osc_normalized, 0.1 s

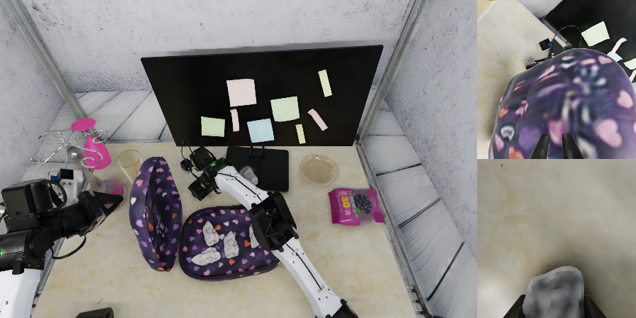R 477 99 18, 28 40 -87, 78 -63 -4, 45. L 248 247 312, 71 -48 -51, 10 -66 75, 10. Camera -119 -67 888, 65 1 -76, -1 -100 -3

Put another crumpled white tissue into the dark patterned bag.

[-0.055, -0.038, 0.120, -0.012, -0.018, 0.007, 0.05, 0.000, 0.000, 0.000, 0.000, 0.000, 0.000, 0.76]
